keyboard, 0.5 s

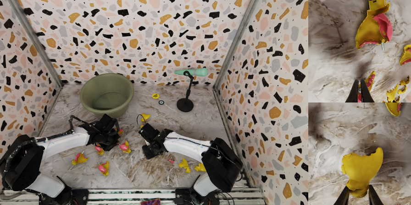R 7 824 356, -20 96 17, 88 10 47, 30. L -172 821 410, 32 91 26, 70 -41 58, 4. Camera 876, 2 76 65, 100 -3 0

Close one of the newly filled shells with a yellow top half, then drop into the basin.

R> a75 r11 s3 k5 e9 j10 x30 L> d12 f26 w1 k1 e8 x4
